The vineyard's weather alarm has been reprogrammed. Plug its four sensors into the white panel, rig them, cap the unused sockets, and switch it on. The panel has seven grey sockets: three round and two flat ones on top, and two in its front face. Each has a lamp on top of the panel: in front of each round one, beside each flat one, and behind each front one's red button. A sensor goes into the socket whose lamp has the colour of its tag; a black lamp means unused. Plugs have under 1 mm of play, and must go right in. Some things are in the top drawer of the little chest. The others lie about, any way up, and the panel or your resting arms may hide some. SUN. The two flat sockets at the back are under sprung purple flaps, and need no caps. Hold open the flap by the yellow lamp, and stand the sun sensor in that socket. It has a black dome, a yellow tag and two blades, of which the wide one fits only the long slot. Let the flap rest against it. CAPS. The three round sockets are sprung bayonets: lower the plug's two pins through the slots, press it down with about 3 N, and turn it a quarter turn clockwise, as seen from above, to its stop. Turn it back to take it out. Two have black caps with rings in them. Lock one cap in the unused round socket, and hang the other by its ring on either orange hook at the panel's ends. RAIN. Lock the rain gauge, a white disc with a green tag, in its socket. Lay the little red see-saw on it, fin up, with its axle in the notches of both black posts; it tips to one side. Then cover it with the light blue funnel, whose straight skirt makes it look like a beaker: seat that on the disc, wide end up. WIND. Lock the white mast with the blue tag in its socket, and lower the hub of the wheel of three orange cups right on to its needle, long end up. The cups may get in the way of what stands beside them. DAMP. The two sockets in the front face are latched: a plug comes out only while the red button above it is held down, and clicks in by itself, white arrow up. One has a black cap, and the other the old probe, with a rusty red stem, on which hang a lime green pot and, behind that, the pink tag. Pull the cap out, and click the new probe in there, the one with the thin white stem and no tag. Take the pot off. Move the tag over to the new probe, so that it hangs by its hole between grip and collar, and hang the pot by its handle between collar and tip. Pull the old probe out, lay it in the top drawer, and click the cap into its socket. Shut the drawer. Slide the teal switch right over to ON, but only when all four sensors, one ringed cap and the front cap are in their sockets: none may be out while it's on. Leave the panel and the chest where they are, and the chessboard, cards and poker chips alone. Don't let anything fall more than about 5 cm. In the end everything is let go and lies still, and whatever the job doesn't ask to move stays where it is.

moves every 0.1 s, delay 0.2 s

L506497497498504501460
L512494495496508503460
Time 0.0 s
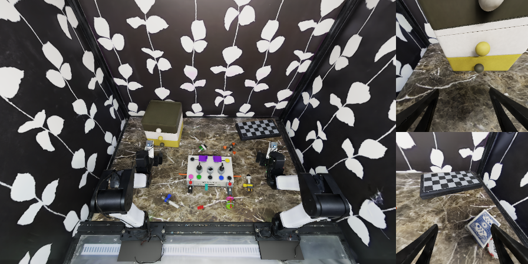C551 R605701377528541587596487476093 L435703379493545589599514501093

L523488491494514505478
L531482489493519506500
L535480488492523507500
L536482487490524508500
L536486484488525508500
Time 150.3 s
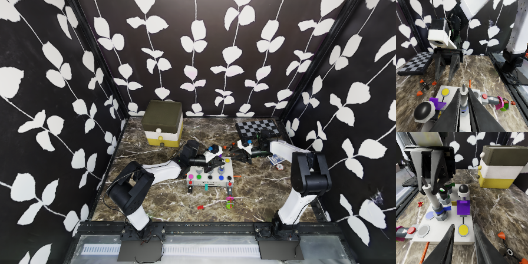C551 R545688363406534503503499600033 L534677347597526505506496400014

L496510489499518503490
L496509493499515503490
L500500500500500500490
L500500500500500500490
hold
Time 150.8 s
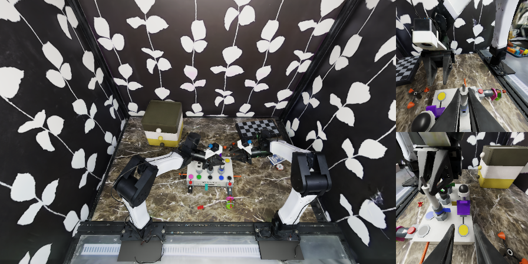C551 R545688363406534503503499600033 L534677347595526486486497401014

hold
hold
L501501499501499501518
L500501500501499501518
L501500500501499500514
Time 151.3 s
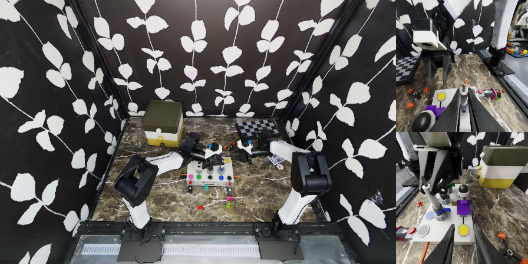C551 R545688363406534503503499600033 L534678347596526486486496401015

L502490502505500497500
L503484503507500495500
L503484503507500495500
L495484501506501496500
L485485499504502497500
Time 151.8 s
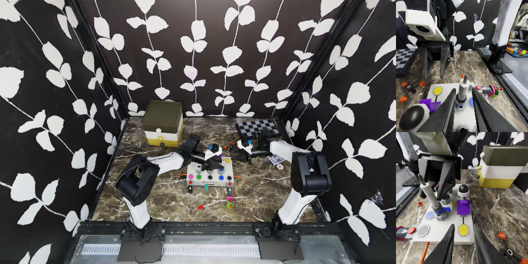C551 R545688363406534503503499600033 L533682347594529485487491401030

L473482502503502498500
L464481504503501498500
L463482493501500502500
L466484479500499506500
L472488461499498512500
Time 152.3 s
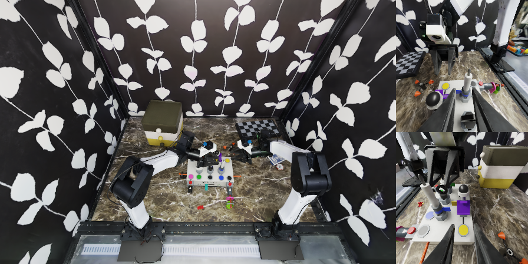C551 R545688363406534503503499600033 L525678350595529490491496401030

L476493454498495516500
L482500461497495516500
L482510462496493518500
L480518463496491521500
L482519468496491518500
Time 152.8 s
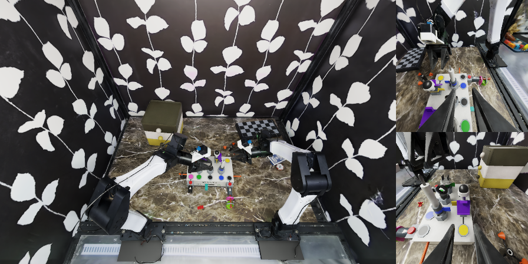C551 R545688363406534503503499600033 L516670338592540495496498400030

L482521470496491517500
L481527473496490517500
L483529475496490516500
L484532476497491515500
L485534480498490514500
